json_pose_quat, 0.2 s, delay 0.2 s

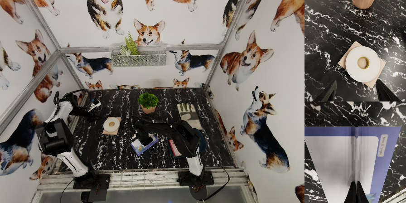R 208 -5 58, 0 -2 -100, -81 -58 1, 2. L 378 313 143, 26 -62 -74, -86 -50 10, 64. Camera -128 -49 884, 64 -1 -77, -3 -100 -1
{"right": {"position": [0.208, -0.005, 0.058], "rotation": [0.007, 0.890, -0.457, 0.002], "gripper": 0.002}, "left": {"position": [0.378, 0.313, 0.143], "rotation": [0.220, 0.817, -0.451, 0.283], "gripper": 0.064}}

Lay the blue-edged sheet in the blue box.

{"right": {"position": [0.202, -0.135, 0.118], "rotation": [0.015, 0.849, -0.528, 0.008], "gripper": 0.000}}
